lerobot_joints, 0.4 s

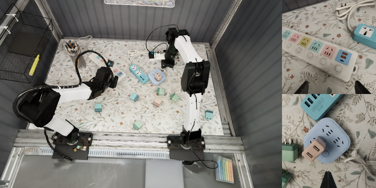R joints 11 127 119 -80 -12 -76, 422 -181 123, -2 23 -97, 100 -4 -3, 0. L joints -34 86 38 11 -20 -5, 359 130 100, 81 -13 -58, -26 -96 -14, 65. Camera -190 -47 900, 47 0 -88, 3 -100 2
{"right_j1.pos": 11.0, "right_j2.pos": 126.9, "right_j3.pos": 119.3, "right_j4.pos": -80.0, "right_j5.pos": -12.5, "right_j6.pos": -75.6, "right_grip.pos": 0, "left_j1.pos": -33.9, "left_j2.pos": 86.2, "left_j3.pos": 38.2, "left_j4.pos": 10.6, "left_j5.pos": -20.0, "left_j6.pos": -5.3, "left_grip.pos": 69}

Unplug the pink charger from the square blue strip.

{"right_j1.pos": 7.4, "right_j2.pos": 128.9, "right_j3.pos": 120.0, "right_j4.pos": -80.3, "right_j5.pos": -24.9, "right_j6.pos": -72.0, "right_grip.pos": 0, "left_j1.pos": -39.6, "left_j2.pos": 91.7, "left_j3.pos": 48.2, "left_j4.pos": 3.6, "left_j5.pos": -16.5, "left_j6.pos": -5.8, "left_grip.pos": 67}
